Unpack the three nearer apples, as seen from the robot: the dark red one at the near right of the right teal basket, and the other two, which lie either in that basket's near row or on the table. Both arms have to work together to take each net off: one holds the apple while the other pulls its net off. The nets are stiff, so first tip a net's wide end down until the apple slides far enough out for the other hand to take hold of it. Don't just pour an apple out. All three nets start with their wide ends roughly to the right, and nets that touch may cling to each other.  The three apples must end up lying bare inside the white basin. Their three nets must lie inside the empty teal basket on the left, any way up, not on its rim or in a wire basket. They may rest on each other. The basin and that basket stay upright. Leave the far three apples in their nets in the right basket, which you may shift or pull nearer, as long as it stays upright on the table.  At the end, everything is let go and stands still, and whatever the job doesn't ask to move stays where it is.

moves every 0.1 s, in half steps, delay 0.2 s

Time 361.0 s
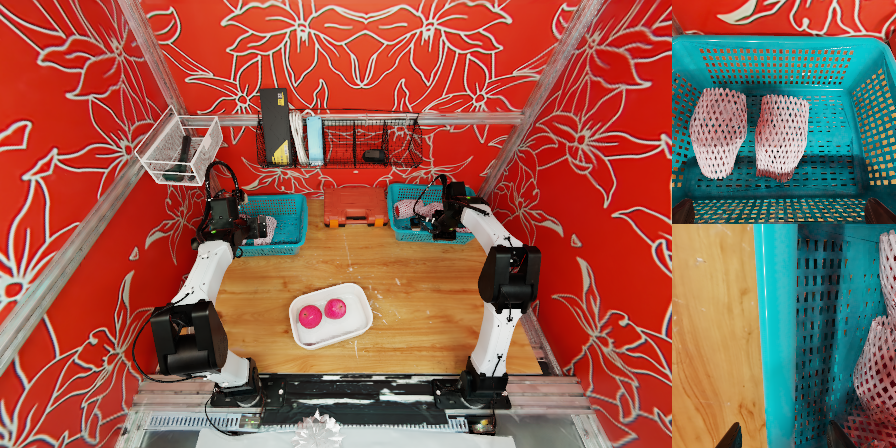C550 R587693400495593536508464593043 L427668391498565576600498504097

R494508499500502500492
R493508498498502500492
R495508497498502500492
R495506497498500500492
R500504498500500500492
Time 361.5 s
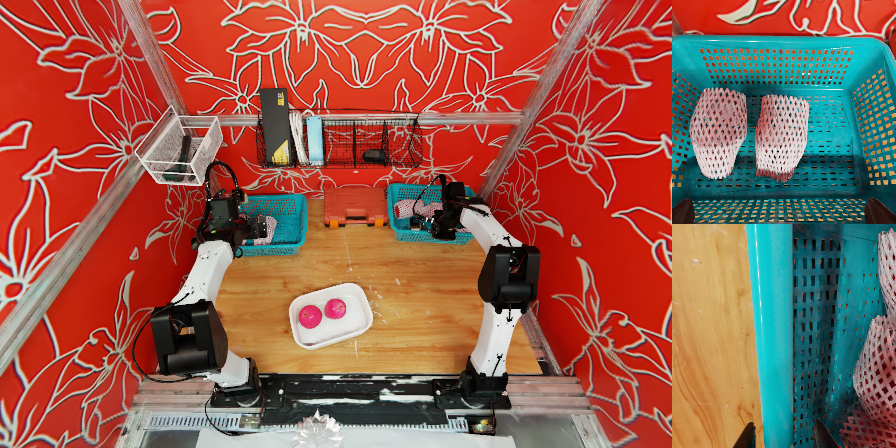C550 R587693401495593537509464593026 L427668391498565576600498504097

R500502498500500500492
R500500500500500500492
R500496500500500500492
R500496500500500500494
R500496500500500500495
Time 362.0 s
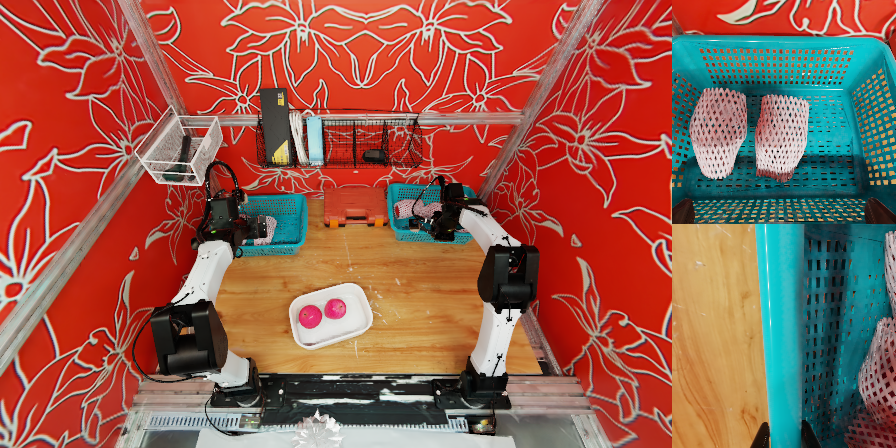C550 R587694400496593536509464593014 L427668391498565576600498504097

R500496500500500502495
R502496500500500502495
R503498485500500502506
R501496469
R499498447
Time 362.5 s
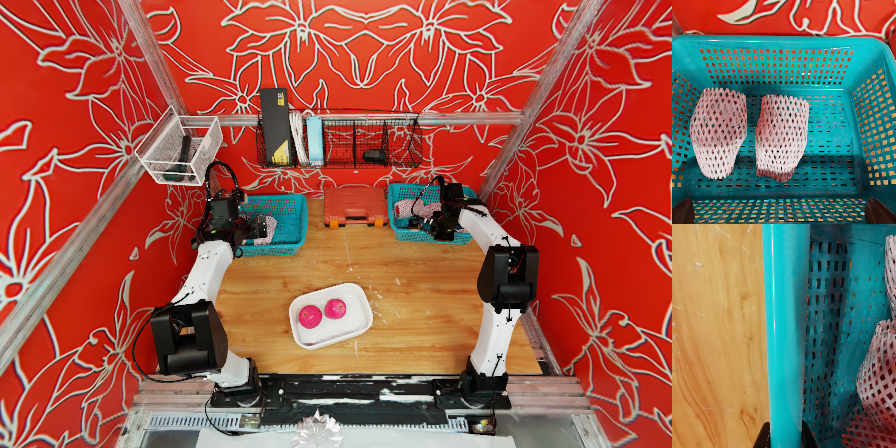C550 R586694400496593536508464593013 L427668391498565576600498504097

R499496430
R500496418
R500496416
R502496423
R502494432
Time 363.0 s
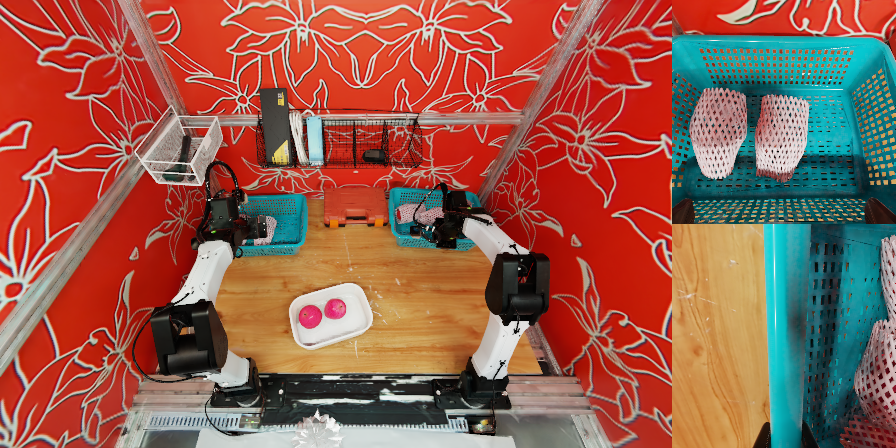C550 R586694391495592539509462592013 L427668391498565576600498504097

R501494452
R501494469
R502494481498500500537
R500494484498500500537
R501492485500500500520
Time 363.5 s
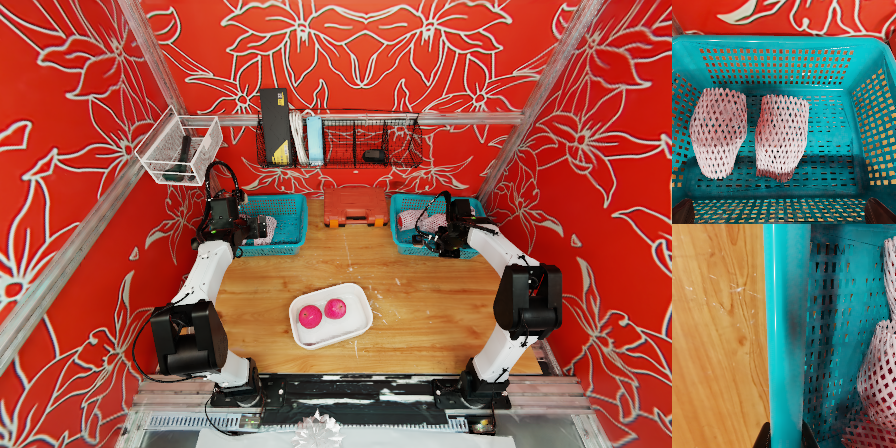C550 R586695383495593536509464593039 L427668391498565576600498504097

R501488494
R500484500
R500488502
R500486500
R501480498
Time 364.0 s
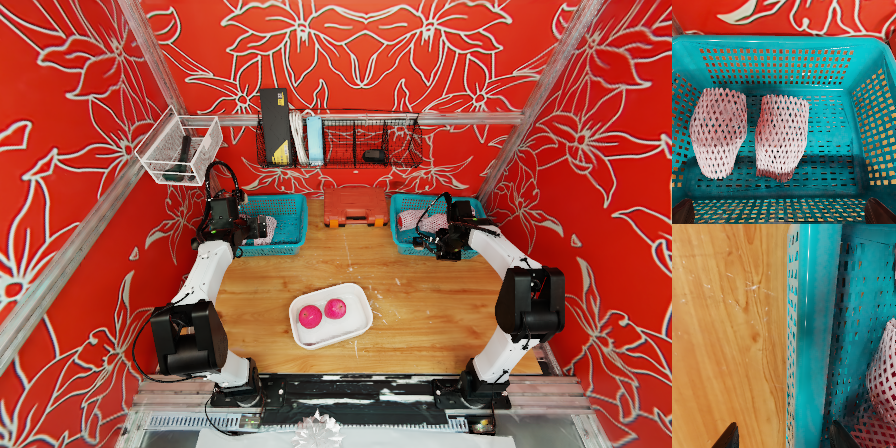C550 R586693381495593536509464593049 L427668391498565576600498504097

R502450491
R503418489
R527414510501500498513
R547428525499498494513
R556462526492498492507
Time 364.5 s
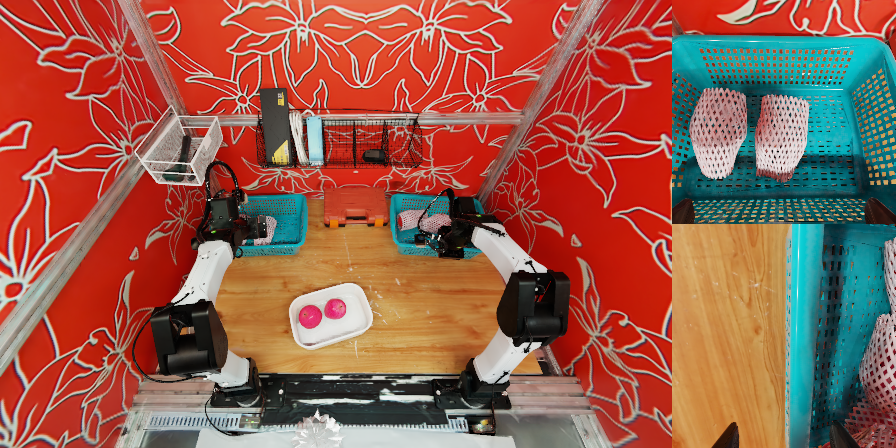C550 R587684381495593537509463592055 L427668391498565576600498504097

R561494530483496490525
R561512532479494489524
R565510538481494488511
R551510525485494489500
R544510518485494491500
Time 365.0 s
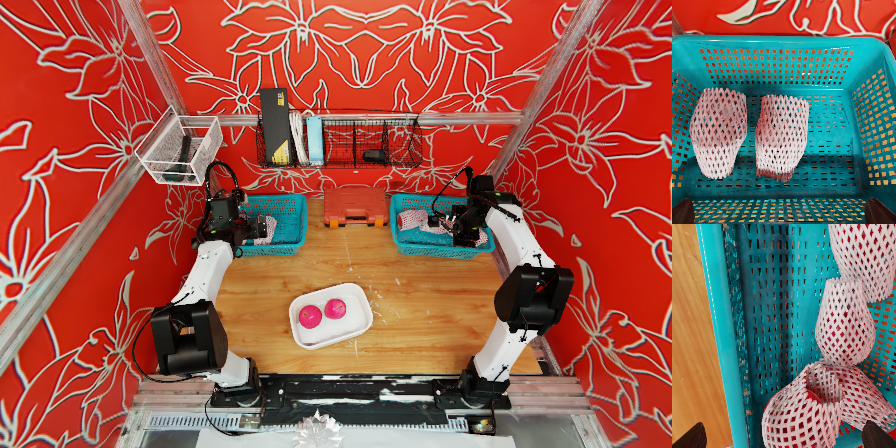C550 R599674389500593537509464593086 L427668391498565576600498504097

R539512515485494491500
R540512519488494493500
R539518515488496493500
R531520511488496493500
R526520512488496495500
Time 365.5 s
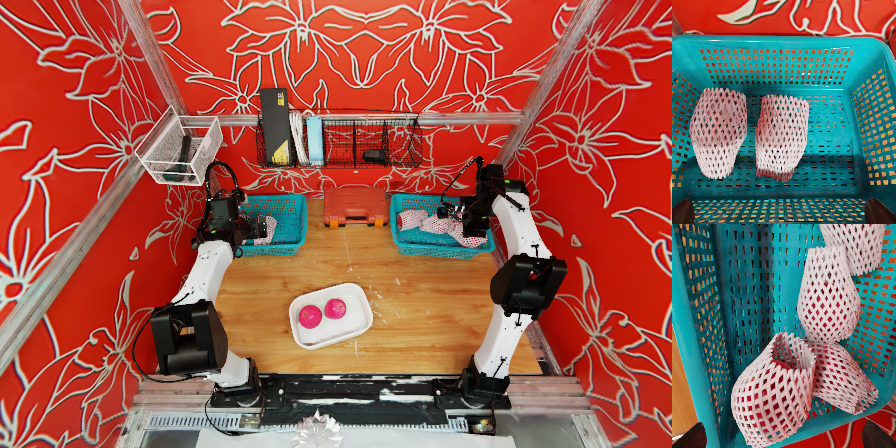C550 R606672394503594535507465593086 L427668391498565576600498504097

R524520513490496494500
R523520511490496494500
R525520510490496494500
R524520513490496494500
R519522510491496496500
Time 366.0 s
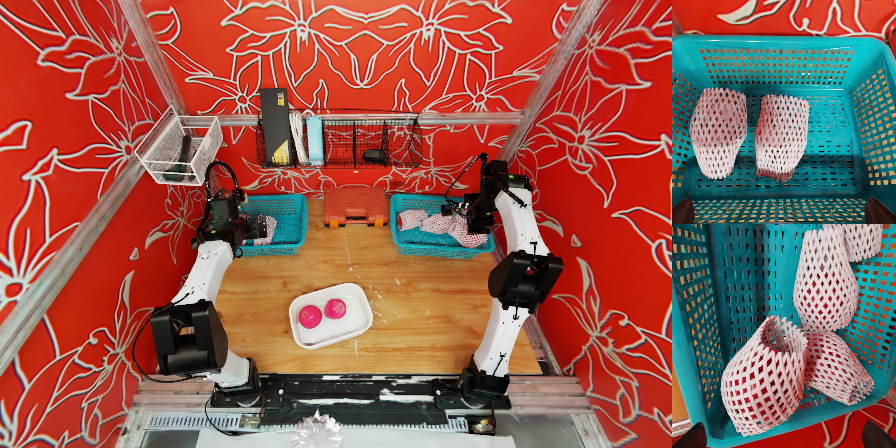C550 R609670396504594533505467594086 L427668391498565576600498504097

R515526504491498496500
R513528501491498496500
R511526503491498498500
R511526503493498498500
R512526505493498498500
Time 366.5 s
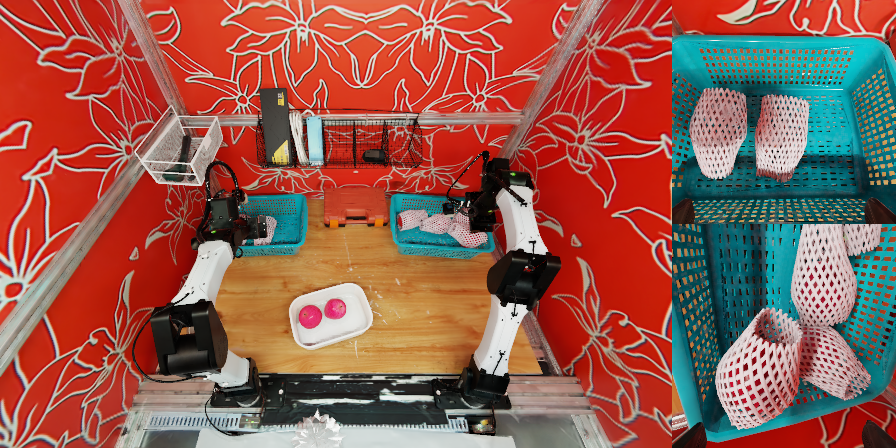C550 R610670396505595532505468594086 L427668391498565576600498504097

R509524504493498498500
R505518505
R503506503
R500496502
R500492500
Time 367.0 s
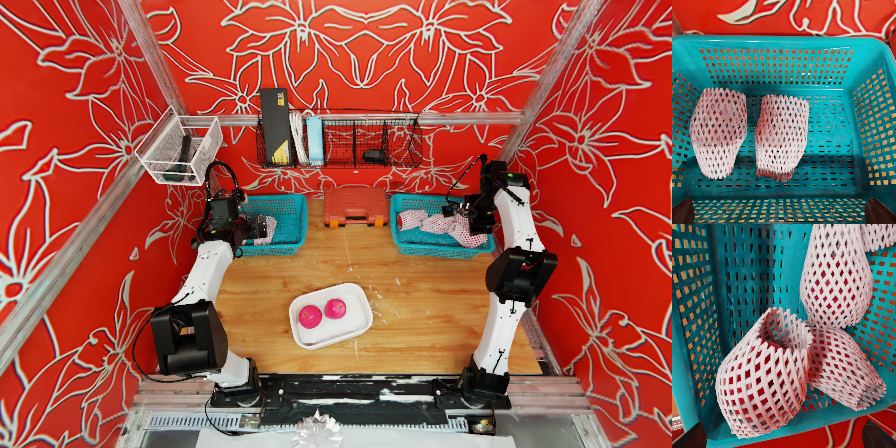C550 R611674397505596528504471596086 L427668391498565576600498504097

R500496498
R500496498
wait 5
R502514501501516504500
R505532505499532506500
R510548506496546509500
R511550510497554511500
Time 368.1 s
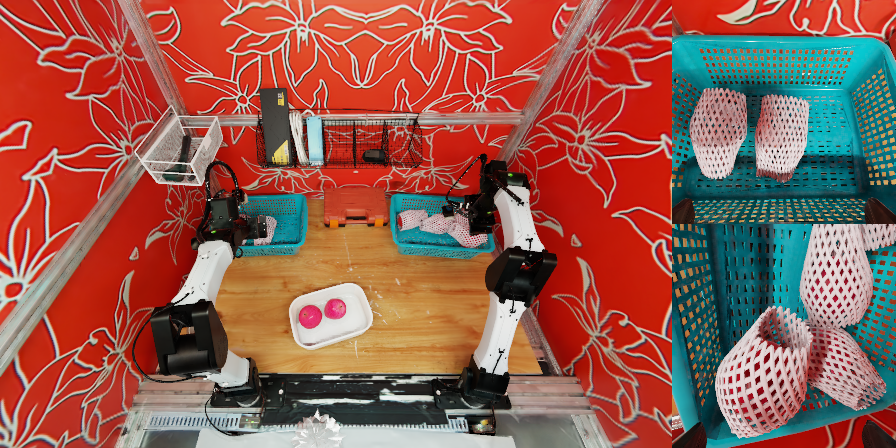C550 R611676396505596527508473596086 L427668391498565576600498504097

R512556514498550509500
R510574514496544509500
R508582515496530507500
R508578517497520505500
R507568519500512502500
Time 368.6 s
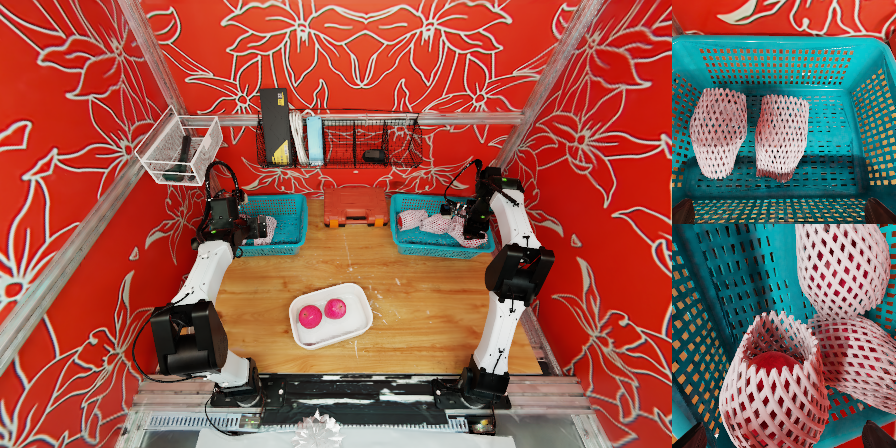C550 R613684397507597523532476591086 L427668391498565576600498504097

R507560519502508501500
R504550517502506500500
R504540516
R503530512
R501526506
